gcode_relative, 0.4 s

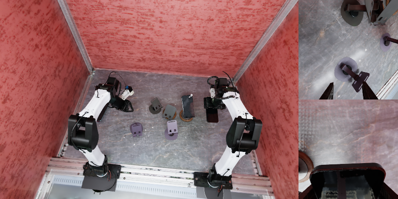R 413 -316 105, 24 -5 -97, 3 -100 6, 72. L 327 190 137, 7 -53 -85, -42 -79 45, 40. Camera -119 45 961, 54 3 -84, 8 -100 1

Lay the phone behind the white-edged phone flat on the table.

T1 G91 G1 X1.4 Y-23.5 Z-40.5 A0.8 B6.6 C4.9 S57.1
T2 G91 G1 X0.0 Y0.0 Z0.0 A0.0 B0.0 C0.0 S39.9
